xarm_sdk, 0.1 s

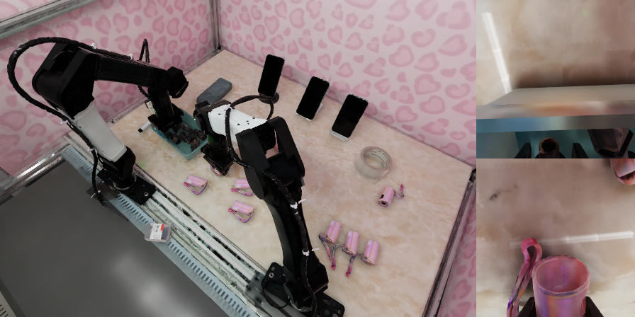R 197 72 19, -1 -1 -100, -20 -98 1, 30. L 225 307 26, 0 0 -100, 97 -24 0, 28. Camera -169 -224 733, 49 31 -81, 53 -84 0
right.set_servo_cartesian([196.7, 72.1, 19.2, 179.5, 0.4, -11.6])
right.set_gripper_position(286)
left.set_servo_cartesian([224.8, 307.2, 26.1, 179.8, -0.1, 76.2])
left.set_gripper_position(266)

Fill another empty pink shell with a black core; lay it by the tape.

right.set_gripper_position(0)
left.set_servo_cartesian([222.9, 306.3, 22.1, 180.1, 0.6, 76.0])
left.set_gripper_position(273)
